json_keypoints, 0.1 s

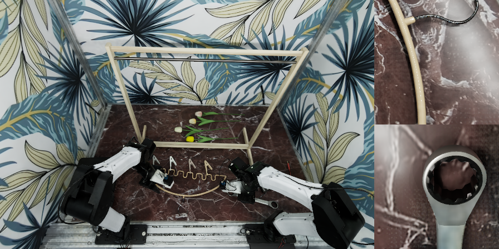R 142 -222 30, -4 -10 -99, 96 -27 -1, 41. L 176 159 68, -28 -43 -86, -89 46 6, 45. Camera -109 60 881, 62 -2 -79, -1 -100 2
{"right": {"points": [147.5, -210.0, 149.6, 113.0, -214.2, 30.8, 171.9, -230.8, 30.0]}, "left": {"points": [209.7, 210.7, 171.1, 147.0, 173.6, 70.2, 205.0, 143.4, 66.5]}}

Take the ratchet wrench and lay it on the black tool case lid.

{"right": {"points": [152.8, -211.1, 131.8, 119.9, -213.0, 12.2, 180.0, -230.0, 12.3]}, "left": {"points": [212.4, 211.5, 176.1, 151.9, 175.4, 73.5, 210.0, 144.1, 71.5]}}
